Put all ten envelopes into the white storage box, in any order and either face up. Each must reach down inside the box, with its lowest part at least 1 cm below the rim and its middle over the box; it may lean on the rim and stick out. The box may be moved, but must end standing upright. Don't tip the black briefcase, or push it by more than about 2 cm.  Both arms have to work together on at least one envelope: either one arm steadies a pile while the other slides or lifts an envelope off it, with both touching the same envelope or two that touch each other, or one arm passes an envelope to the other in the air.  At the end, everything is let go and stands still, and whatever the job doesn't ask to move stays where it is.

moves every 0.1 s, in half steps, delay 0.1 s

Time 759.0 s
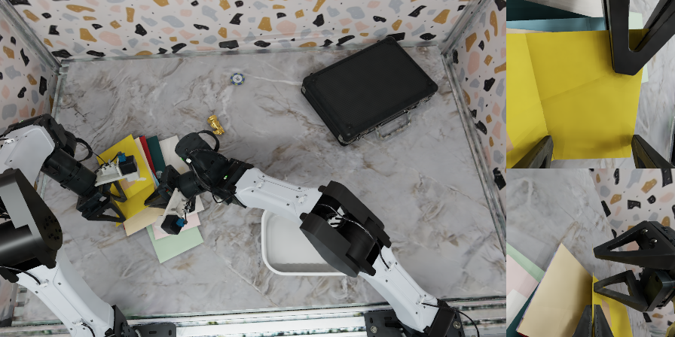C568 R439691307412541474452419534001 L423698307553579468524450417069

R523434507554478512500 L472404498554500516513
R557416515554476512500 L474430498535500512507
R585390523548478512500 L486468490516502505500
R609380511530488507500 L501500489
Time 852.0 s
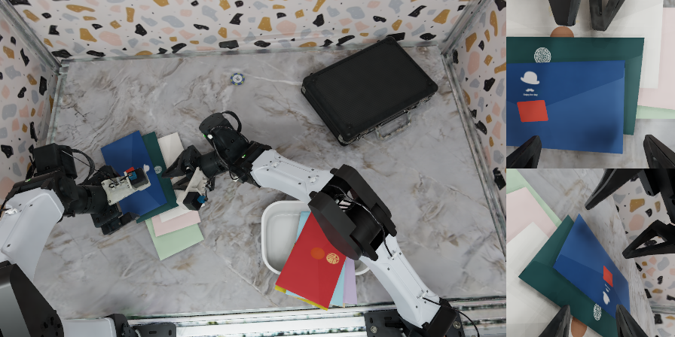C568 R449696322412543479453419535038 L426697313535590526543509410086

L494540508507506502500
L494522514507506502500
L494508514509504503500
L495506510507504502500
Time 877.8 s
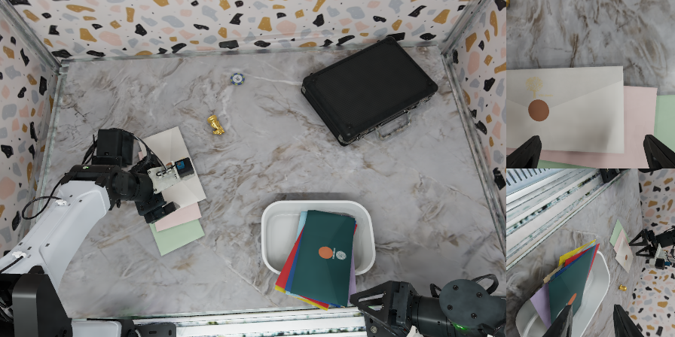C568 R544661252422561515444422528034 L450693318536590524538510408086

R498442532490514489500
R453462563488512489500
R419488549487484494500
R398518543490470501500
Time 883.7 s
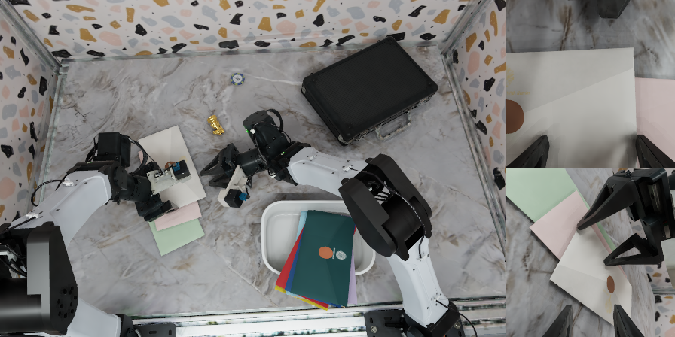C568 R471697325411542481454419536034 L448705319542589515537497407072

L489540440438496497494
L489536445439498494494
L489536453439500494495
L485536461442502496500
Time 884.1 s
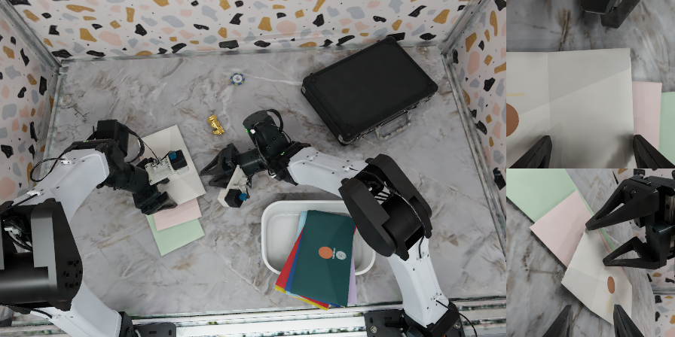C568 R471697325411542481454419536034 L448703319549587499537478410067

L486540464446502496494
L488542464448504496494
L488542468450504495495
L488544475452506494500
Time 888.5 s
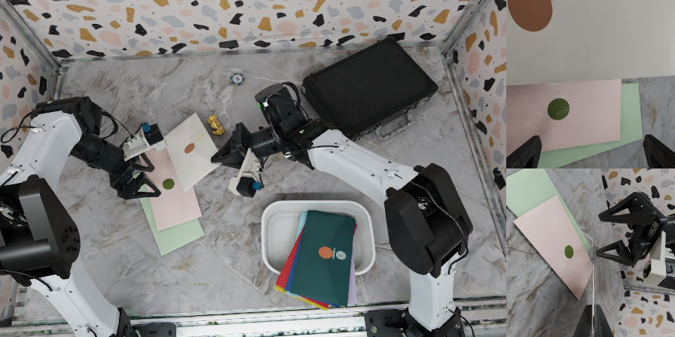C568 R480673323413546486451415521001 L442689320561577483534455417085

R584404387501506485500 L510500478517506513500
R583408393503508484500 L519508469537510524500
R587428397503510482500 L525518467557512532500
R588448396500512479500 L522526491572510536500
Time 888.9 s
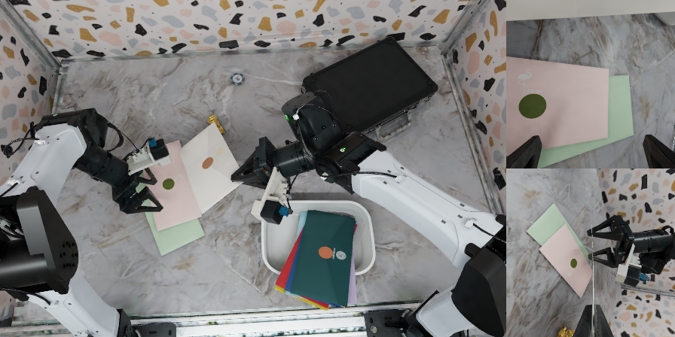C568 R492656307415551490448417521001 L446690310554583484531463412085

R594464392497514478500 L516532510580504533500
R595470392497514478500 L512532519582498533500
R602480392498516480500 L505516541564496522500
R604488393498516480500 L498498559546492513500
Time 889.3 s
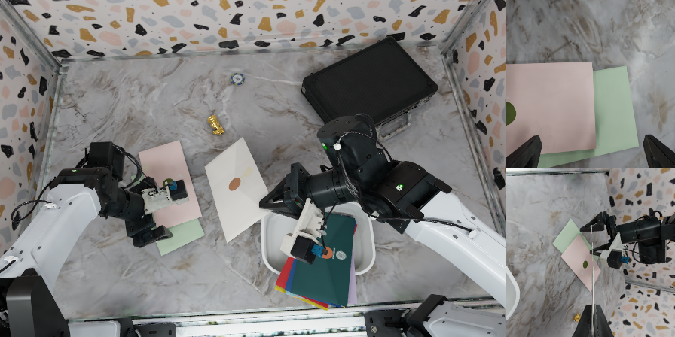C568 R506648290419558495443421522001 L450695300540591507527495404085

R607502394497518478500 L495490569531490505500
R606510397497518478500 L496494552520492502500
R611526395497518478500 L498494539513492500500
R618536391497520478500 L497496530510494499500
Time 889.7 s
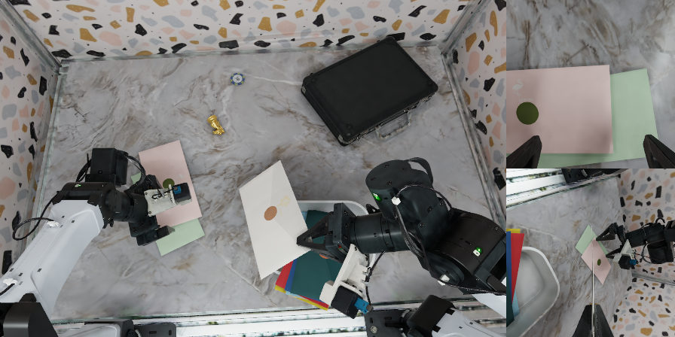C568 R522646273423563502439425524001 L449694306538591516529505404085

R613550401497520478500 L500496525508494499500
R603558415498522480500 L500498519506496500500
R569550453496518482500 L501500510
R539538485495516485500 L500500506
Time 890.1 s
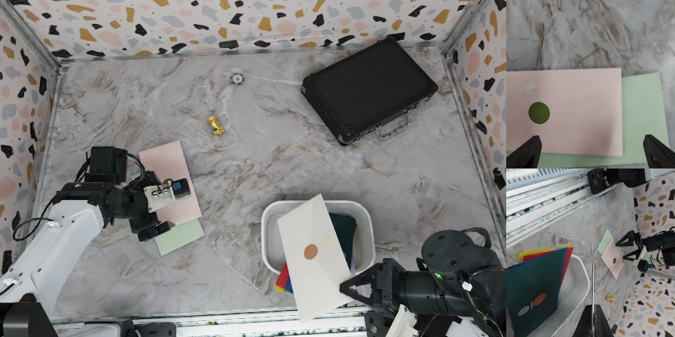C568 R537651256427568506435428524001 L449694309537590521532509406085

R517520507497516490500
R509512510499512496500
R506508506499508498500
R505506503
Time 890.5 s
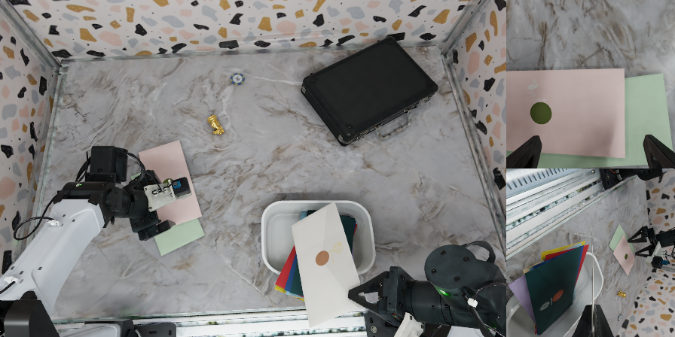C568 R539653257430571509434431529001 L449694309537590521532509406085

R503504501
hold
hold
hold
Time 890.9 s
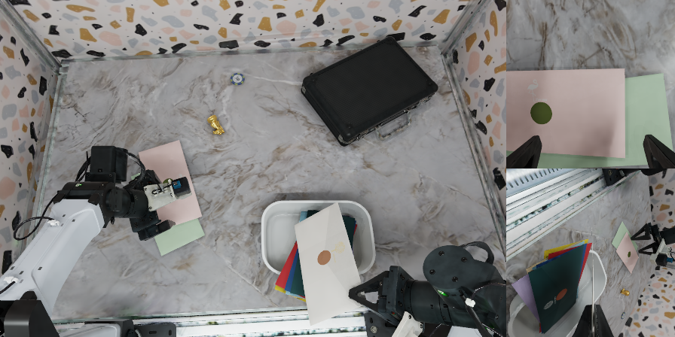C568 R539654257431571510434431531001 L449694309537590521532509406085

hold
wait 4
R498522507 L498502494
R497544511 L495504491
R499564515 L497504490
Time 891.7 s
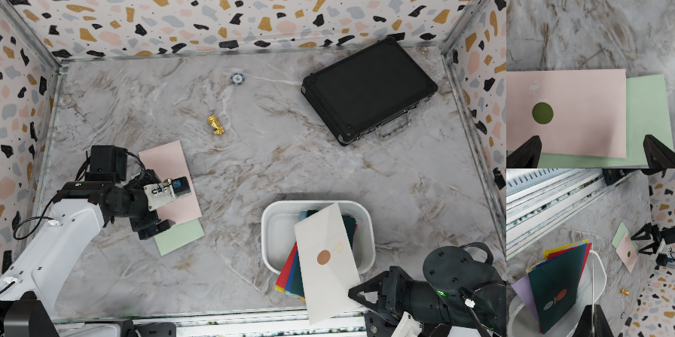C568 R540656258431571510434431531001 L449694309537590521532509406085

R497562516 L499504490
R493534511504494505534 L499504490
R490508503504492507534 L499504490
R491494497502492506522 L499504490
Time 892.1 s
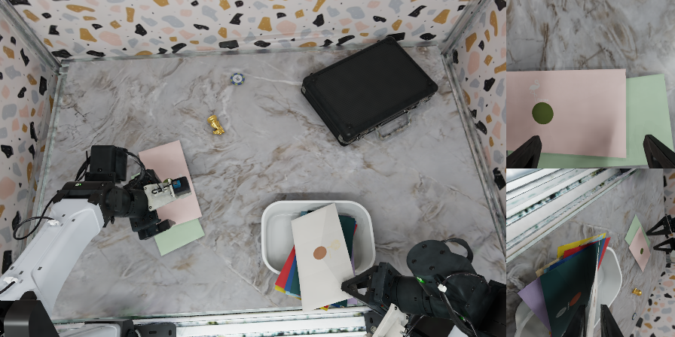C568 R540666260432573511433433532023 L449694309537590521532509406085

R492494496501494504500 L499504490
R497496497 L498500494
R499498496 L499496498
R516484484 L498496501
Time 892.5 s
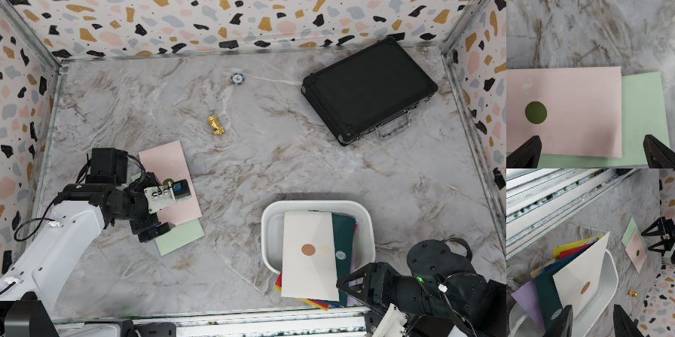C568 R539665260431571511434431530034 L449695308537590521532508406085

R533470473
R549456461
R555448455
R520440479494496500500
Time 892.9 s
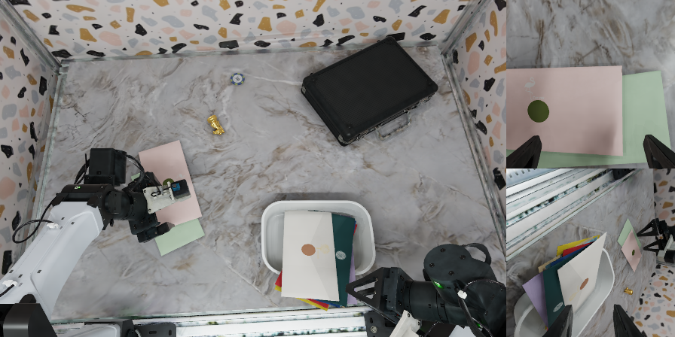C568 R544659257429569513436428528034 L448694308537590521532509406085

R484434503490492501500
R441446533486488502500
R415462555487488506500
R399482572489488512500
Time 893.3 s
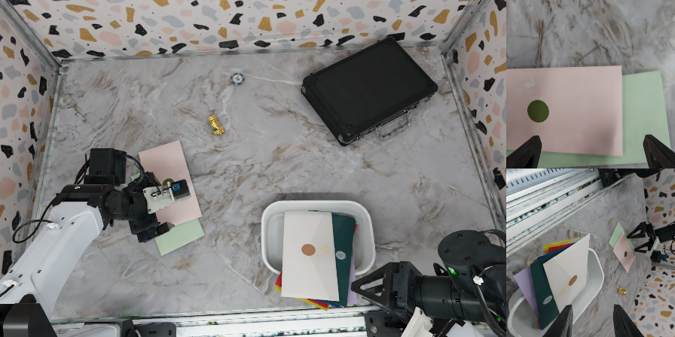C568 R540652260429570507435430530034 L448695308537590521532509406085

R390486582495488518500
R383490586497488522500
R381490588499490523500
R382494590502490525500
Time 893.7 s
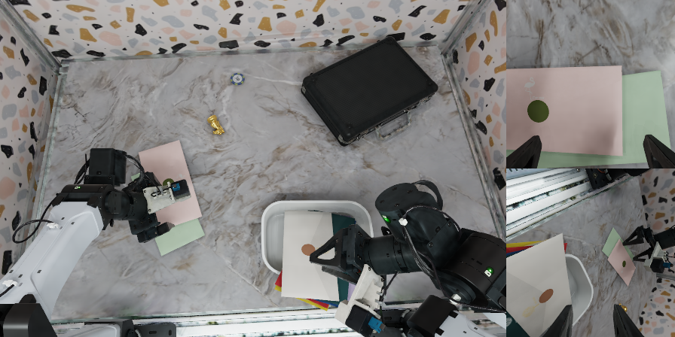C568 R524656272428569496434432533034 L448695308537590521532509406085

R382500590500490525500
R383502588500490525505
R385510587497490524505
R389518586497490524500
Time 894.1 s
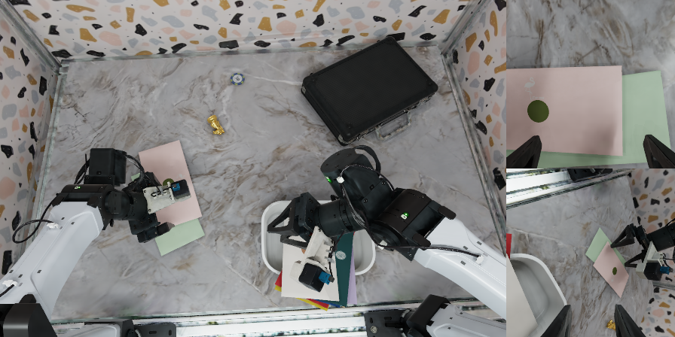C568 R505663287423563489437429532038 L448695308537590521532509406085

R392526583497490522500
R396536582497490522500
R400544580494490521500
R406554574494490521500
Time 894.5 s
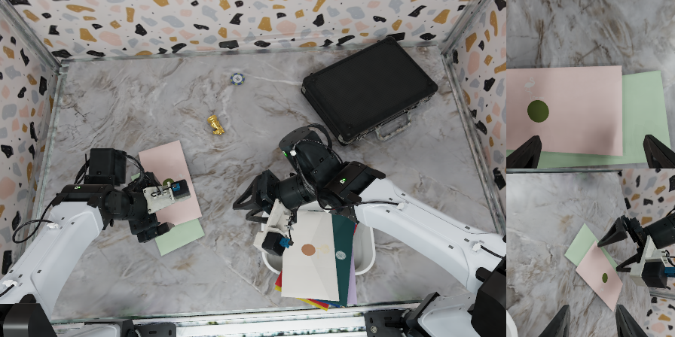C568 R491671298420558483440426531038 L448695308537590521532509406085

R411562569492490520500
R414576565492488520500
R414590565490488520500
R429596552491488518500
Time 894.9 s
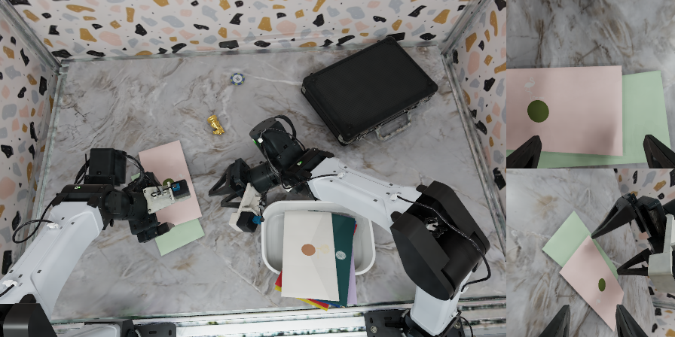C568 R477685309417551476444423531038 L448695308537590521532509406085

R445594539490490516500
R467554521494492513500
R481516514495496510500
R490492509498498507500
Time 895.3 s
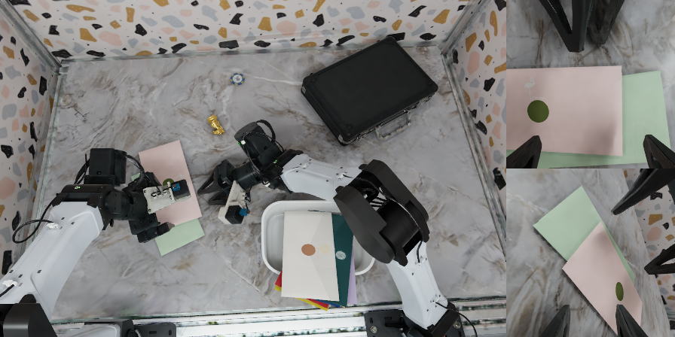C568 R470701314416545470447421532038 L448694308537590521532509406085

R492488509497500505500
R496494506
R496498506
R497500505
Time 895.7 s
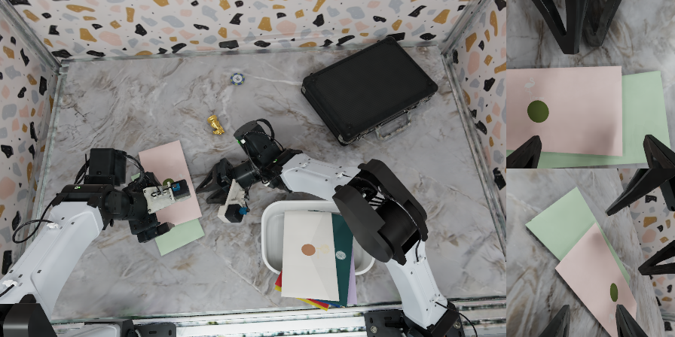C568 R469699314415543470449420531038 L448694308537590521532509406085

R499504503
R502510499
R503512497
R501510497
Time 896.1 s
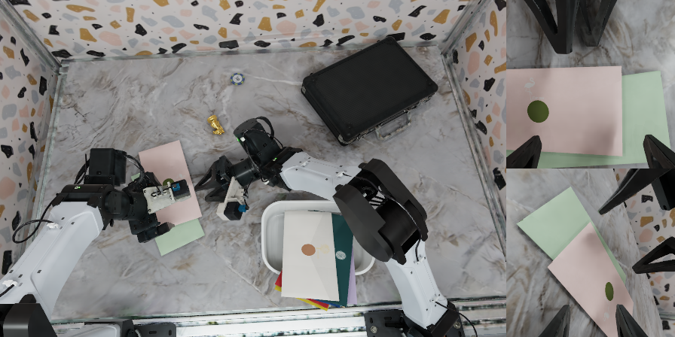C568 R468698315414542470449420532038 L448694308537590521532509406085

R501506497
R502504499
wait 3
L489516497
L475532495
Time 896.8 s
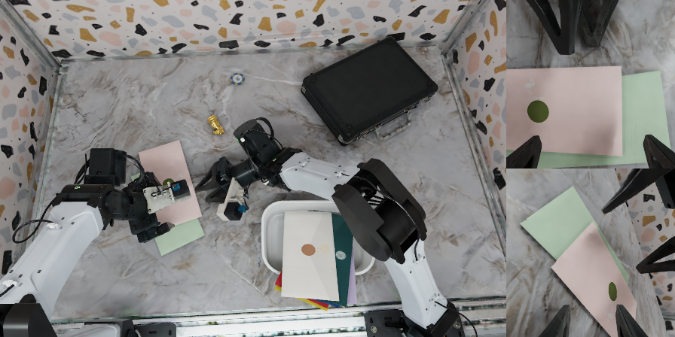C568 R468699315415542470449420532038 L448695308537590521532509406085

L478550497
L489560504
L501548508504504501500
L502530512506504500500
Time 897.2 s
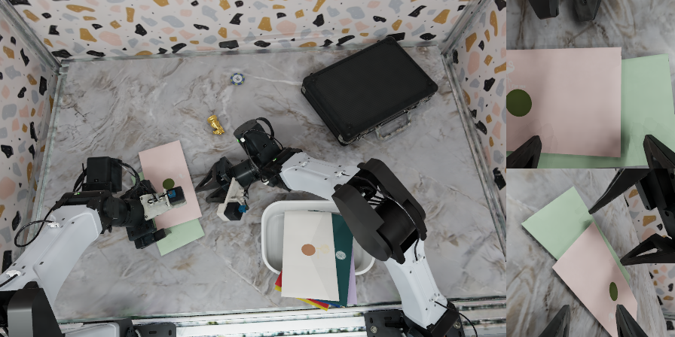C568 R469699315415542470449421533038 L445703305537591518533506406085

L501514516509502501500
L500512515506502500500
L499516509
L496516508499502503500
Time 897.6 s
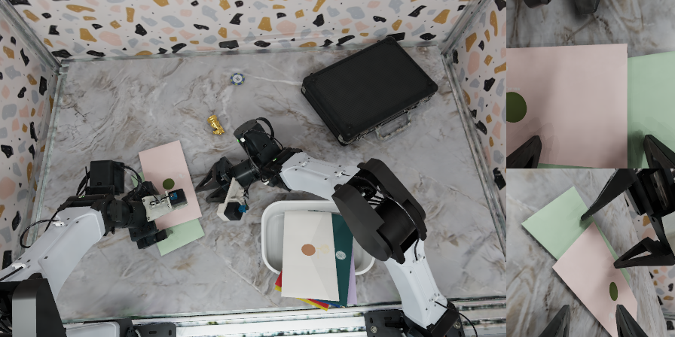C568 R469699315415542470449421533038 L445705306537590521532509406085

L494514513496502501500
L492512520
L490524507485502500500
L487536494476500504500
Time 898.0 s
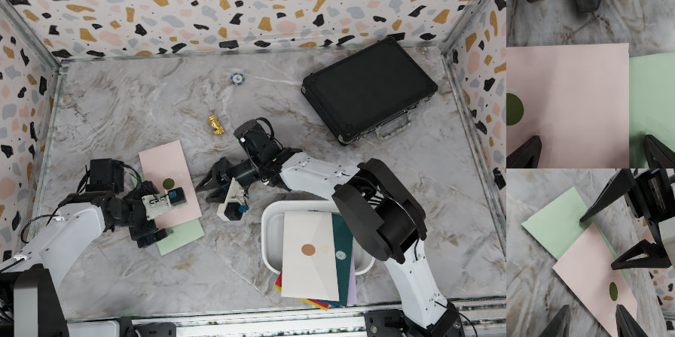C568 R469699315415542470449421533038 L445706307539590518532505406085

L487542479473500507500
L485552461470500510500
L487552445470498510495
L487552439468498510495
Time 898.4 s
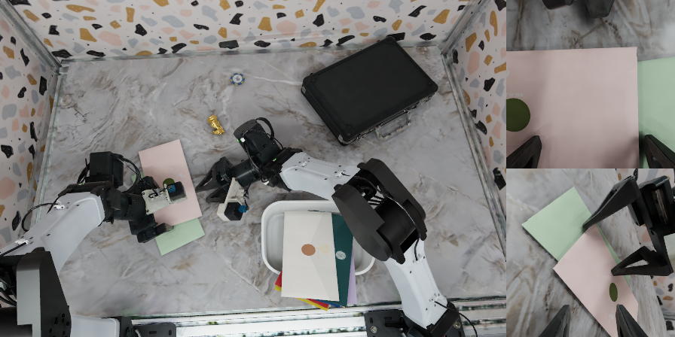C568 R469699315415542470449421532038 L446706309542589516531502405085

L489554432466498511492
L490556423464498512494
L492550423457498510491
L491544427452496507493
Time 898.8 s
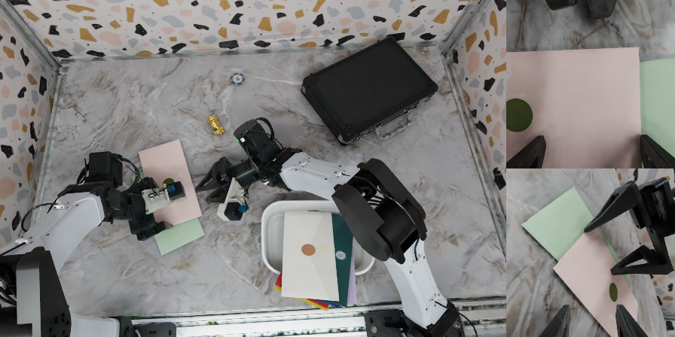C568 R469699315415542470449421532038 L446706309542589517531503405077

L489540434444496503495
L488534443439496501500
L490530449437498499493
L489528453439500499493
